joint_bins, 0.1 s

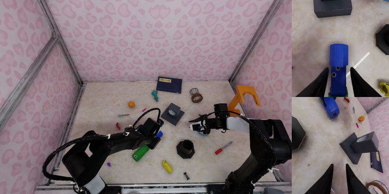R joints -1 100 46 -9 -47 -103, 345 -187 52, 31 73 -61, 81 14 57, 30. L joints -45 93 47 -12 -1 -1, 264 42 43, 36 -35 -86, -69 -72 0, 52. Camera -108 85 871, 63 -1 -78, -1 -100 0

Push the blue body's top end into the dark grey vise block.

128 128 128 128 128 128 82 128 130 128 130 128 128 141
